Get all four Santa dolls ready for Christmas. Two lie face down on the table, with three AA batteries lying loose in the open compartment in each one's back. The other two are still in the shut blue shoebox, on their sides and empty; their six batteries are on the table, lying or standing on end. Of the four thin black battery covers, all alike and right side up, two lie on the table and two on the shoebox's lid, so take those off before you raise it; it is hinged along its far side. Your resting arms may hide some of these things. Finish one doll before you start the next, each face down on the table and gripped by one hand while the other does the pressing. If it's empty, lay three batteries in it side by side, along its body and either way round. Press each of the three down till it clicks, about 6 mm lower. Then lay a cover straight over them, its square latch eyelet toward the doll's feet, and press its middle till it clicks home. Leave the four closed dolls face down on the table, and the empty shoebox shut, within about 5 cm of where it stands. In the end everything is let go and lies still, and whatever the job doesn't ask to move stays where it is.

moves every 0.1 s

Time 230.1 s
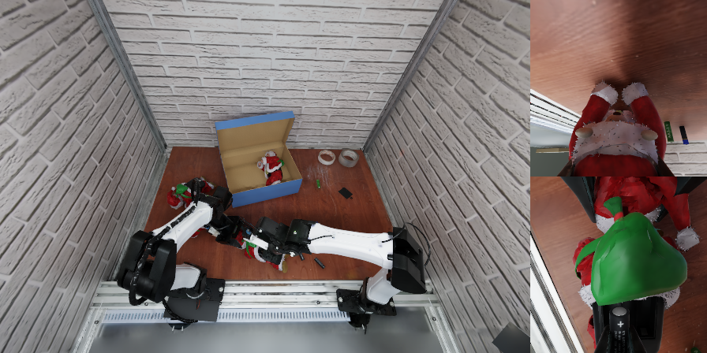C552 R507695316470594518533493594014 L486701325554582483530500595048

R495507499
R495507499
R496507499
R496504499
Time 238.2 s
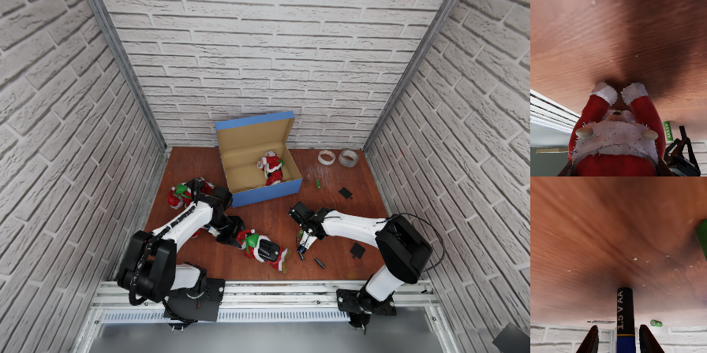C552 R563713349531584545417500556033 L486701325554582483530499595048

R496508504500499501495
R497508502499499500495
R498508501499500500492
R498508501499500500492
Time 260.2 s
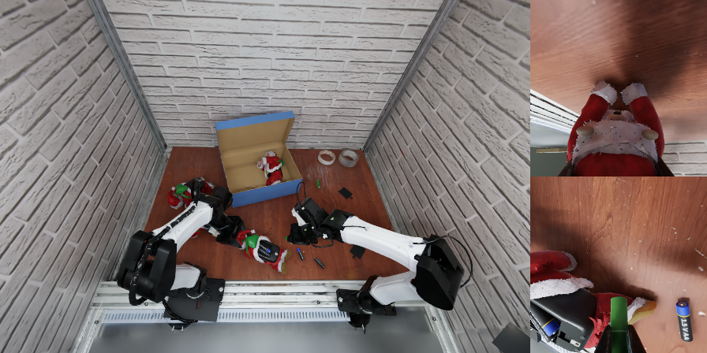C552 R530699327455589511589544513014 L486701325554582483530499595048

R481487507529483508500
R480486506529484508500
R480485506529484509500
R480483506529484509500
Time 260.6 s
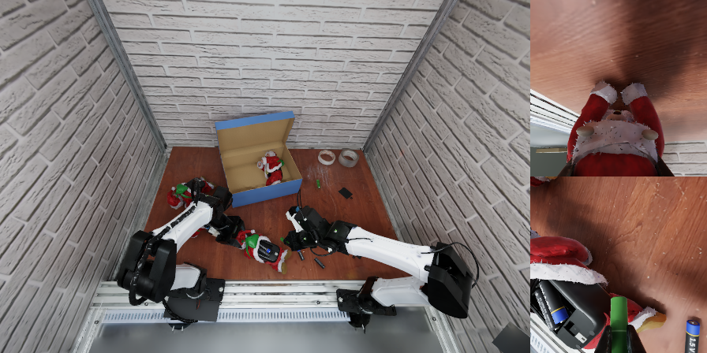C552 R526698324448583521583542538014 L486701325554582483530499595048

R480482506529484509500
R479481506530484510500
R479480505530484510500
R479479505530484510500
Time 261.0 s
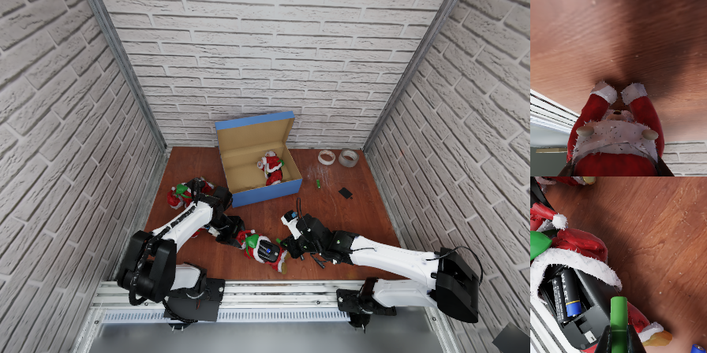C552 R522696322440575528572535559014 L486701325554582483530499595048

R478477505530484511500
R478476504530483511500
R479475503530483512500
R480474502530483512500
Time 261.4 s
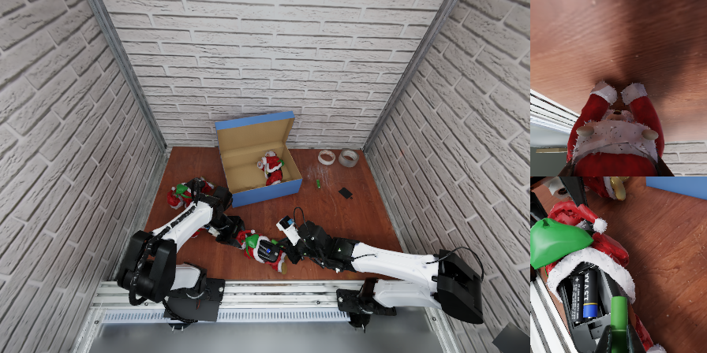C552 R518694321431565532559524577014 L486701325554582483530499595048

R481472501530483512500
R481473500529483513500
R481473499528483513500
R480479500526485513500
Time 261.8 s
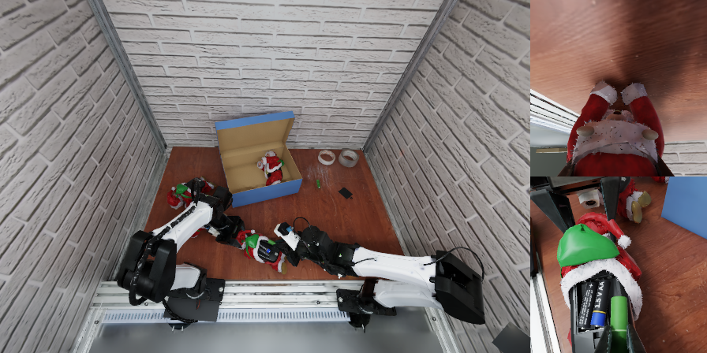C552 R515692320423554534545508589014 L486701325554582483530499595048

R478483500523486512500
R480492502518489510500
R483496502513492509500
R487495502510494509500
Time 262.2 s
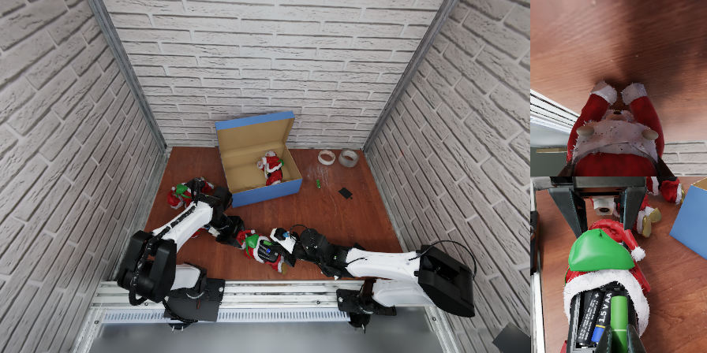C552 R511694320419549533537498593014 L486701325554582483530499595048

R489493502508496509500
R491493502507497509500
R492494502506498508500
R493496502505498507500
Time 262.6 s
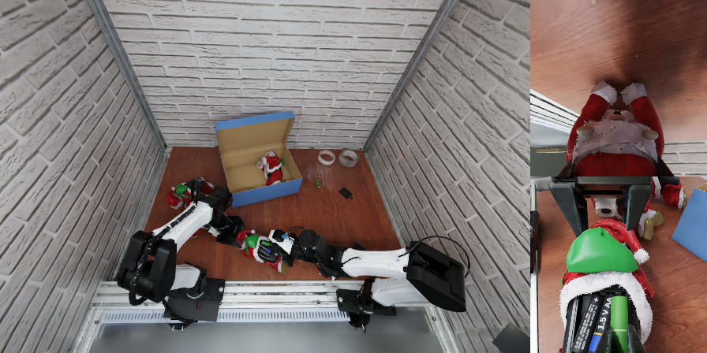C552 R510696320418546533536497593014 L486701325554582483530499595048

R493497502505498507500
R494495501505498507500
R495493501505498507500
R496492500504498506500
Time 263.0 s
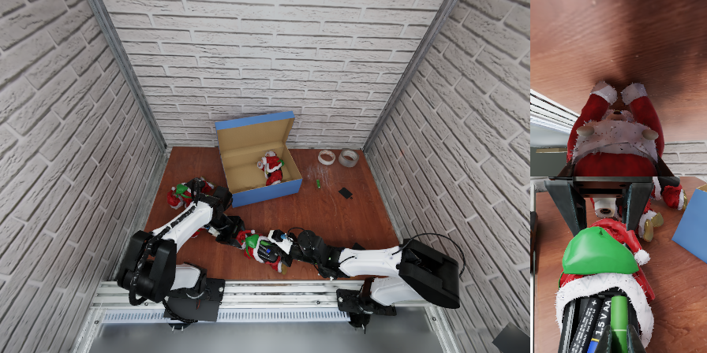C552 R509697321417545533536497593014 L486701325554582483530499595048

R497492500504498505500
R497493499504498505500
R497492500504498505500
R497493500503498505500
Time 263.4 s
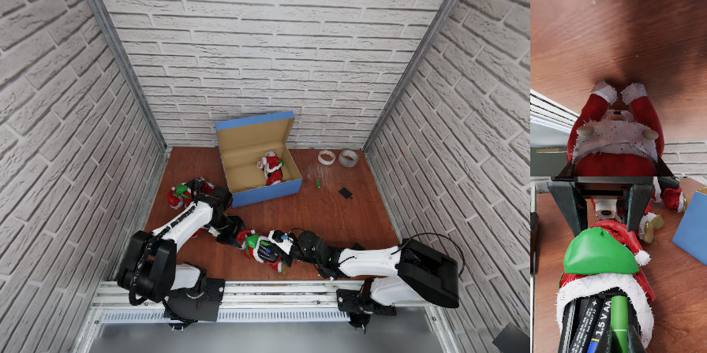C552 R509697321416544533535496594014 L486701325554582483530499595048

R497493500503498505500
R497493500502499504500
R498494501502500503500
R499495502
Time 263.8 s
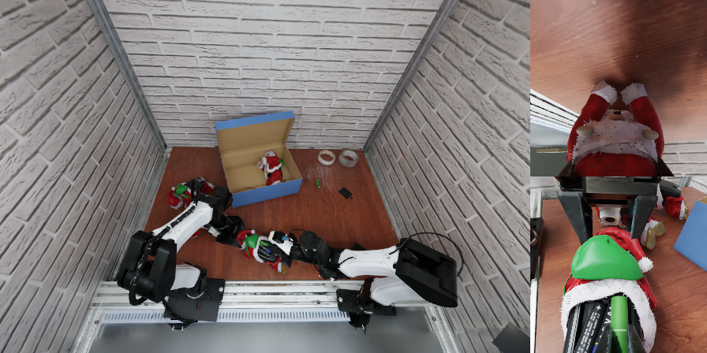C552 R508696320414540532533495594014 L486701325554582483530499595048

R500497502
hold
hold
hold
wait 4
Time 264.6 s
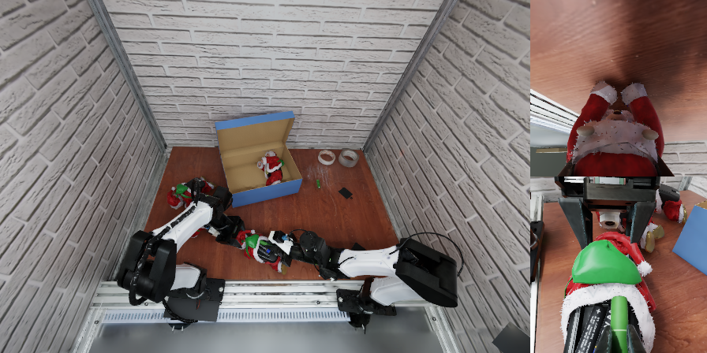C552 R508695321414539533533495594014 L486701325554582483530499595048

R501501500499500499514
R501502500499500499508
R506489497499500498500
R510477494498500496500
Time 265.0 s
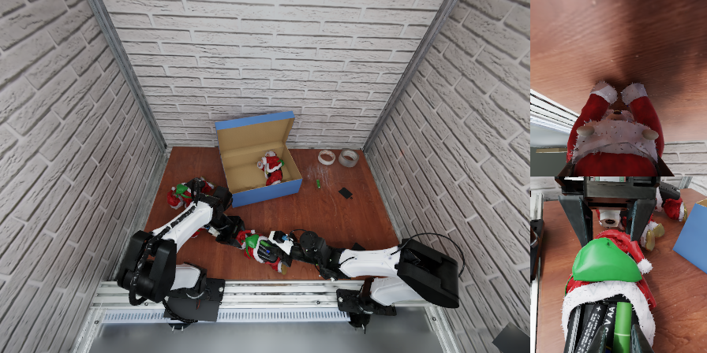C552 R509694320414540533533495594022 L486701325554582483530500595048

R511473493496501490500
R508477494494502484500
R506495494490502476495
R508513492488502470495
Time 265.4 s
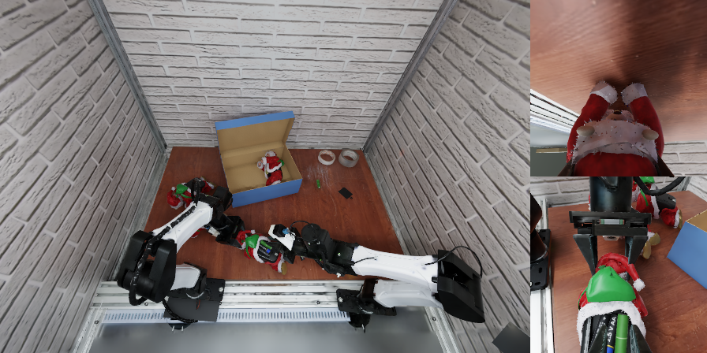C552 R509682319418547532534495594018 L486701325554582483530500595048

R511522492487502468492
R512524492488503467492
R513523492488503467494
R513520492488503468495
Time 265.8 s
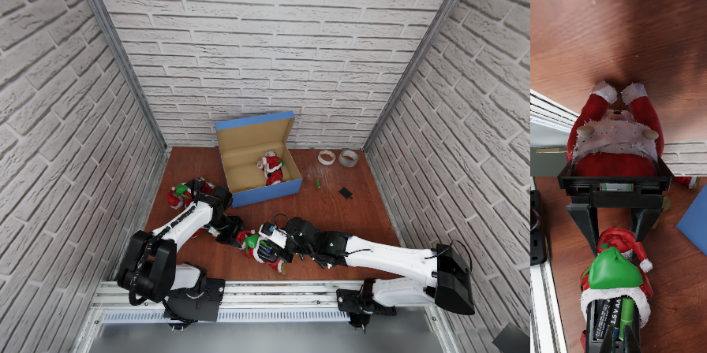C552 R509685318434571527533495594007 L486701325554582483530500595048

R514517493488503469495
R514516492488503470495
R515515491489503470500
R516513490489503471500
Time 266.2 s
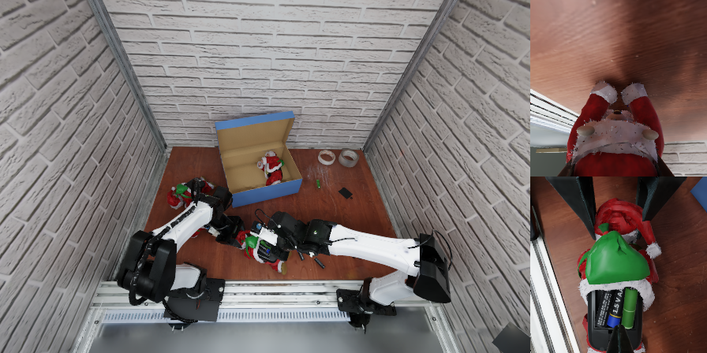C552 R508687317455587520533496594000 L486701325554582483530500595048

R516511491491503474500
R517510491492503477506
R516508492493503481500
R514507493494502484500
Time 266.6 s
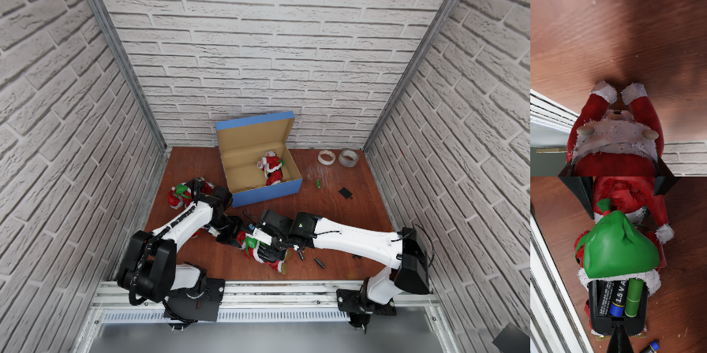C552 R510689316471595514534496594000 L486701325554582483530500595048

R512504495496502488500
R510503495497502491500
R509502496498502494500
R506501497499501495500
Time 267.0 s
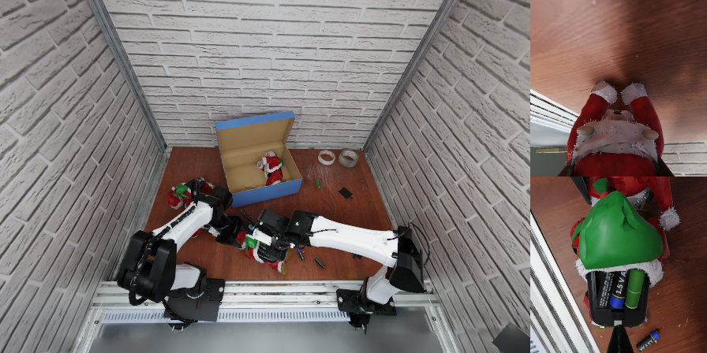C552 R511690315477596512535496594000 L486701325554582483530500595048

R504501497499501496500
R504501498499501496500
R503501498500501497500
R502501499
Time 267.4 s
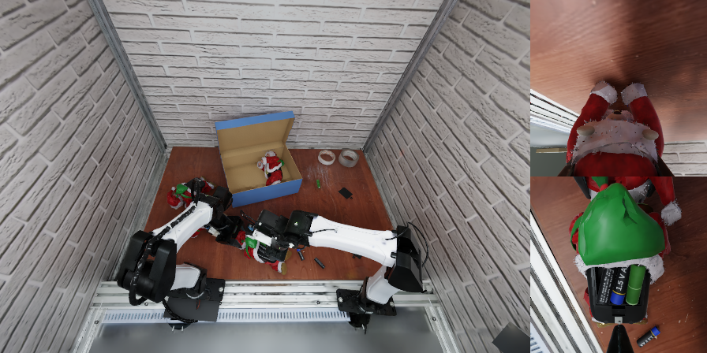C552 R512690315479597512535496594000 L486701325554582483530500595048

hold
hold
hold
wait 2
R496501506501500504514
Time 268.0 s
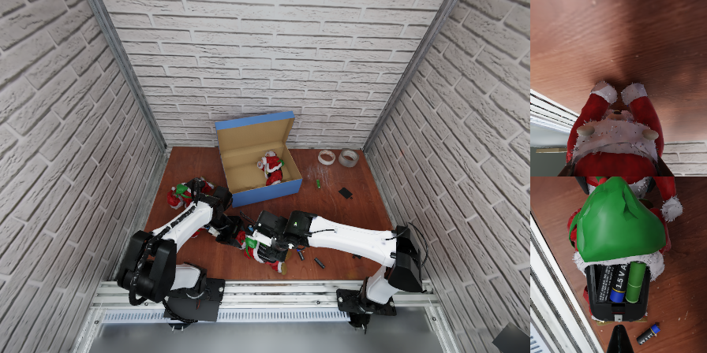C552 R513690315480597512535495593002 L486701325554582483530500595048

R492501512503500508507
R488502516505500512500
R487504517506499514500
R487500518507499515500
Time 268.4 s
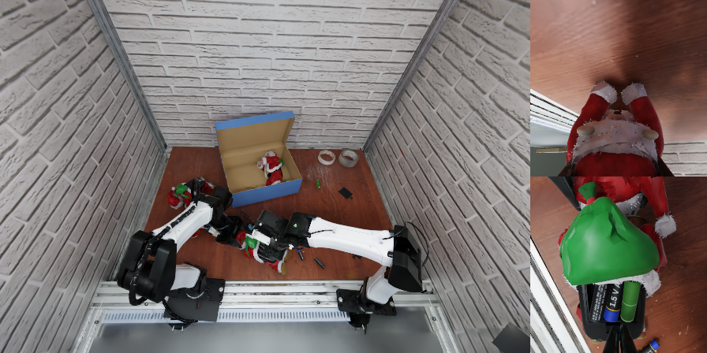C552 R510693318474595516536495593004 L486701325554582483530500595048

R484494518508498517500
R484494515506498515500
R487498512505498512500
R491499508503498509500
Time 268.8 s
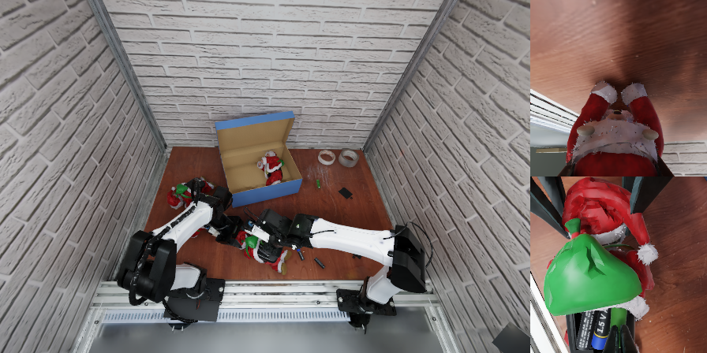C552 R506694322465591521537493593004 L486701325554582483530500595048

R495498504502498506500
R497499503501498505500
R498501502501499504500
R498504500500498504500
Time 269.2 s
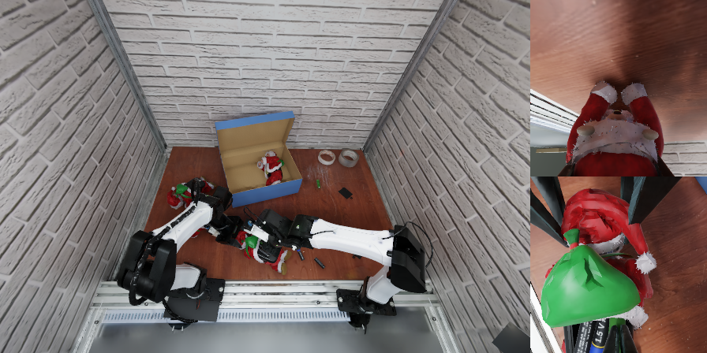C552 R505694323463590522537493593004 L486701325554582483530500595048

R498506498500498503500
R499508496499498502500
R501510495
R503513494498498500500
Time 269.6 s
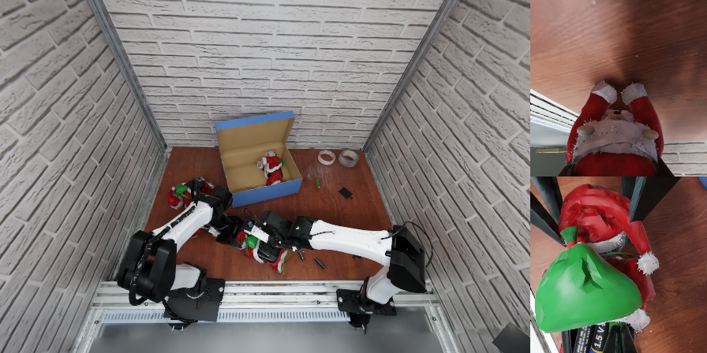C552 R505696323462590522537493593004 L486701325554582483530500595048

R505515493497498499500
R505515492497498498500
R506516492496498498500
R506515492496498498500
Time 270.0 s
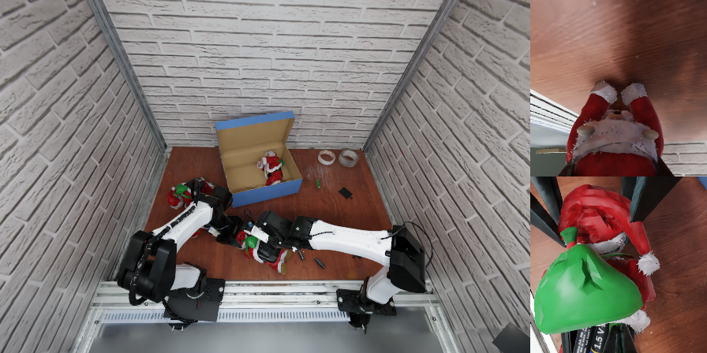C552 R505696323462590522537493593004 L486702325554582483530500595047

R506515492496498498500
R505510496498498499500
R503504500499499501500
R503497499
R503491497500499502500
R504487494
R506483494
R505483495
R502485496500498503500
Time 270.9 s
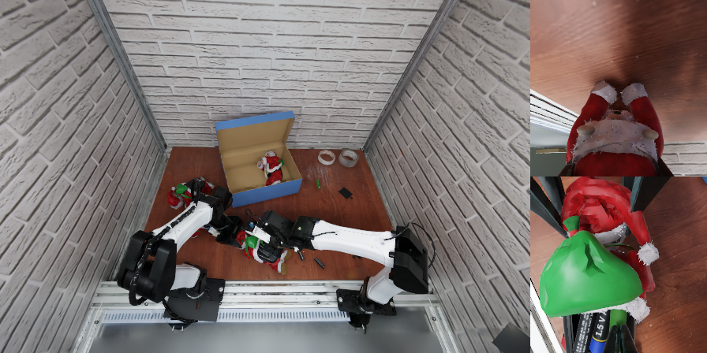C552 R507695322463590522537493593004 L486702325554582483530500595047

R499487497500498503500
R498488498500498504500
R498489498500499504500
R498489498500499504500
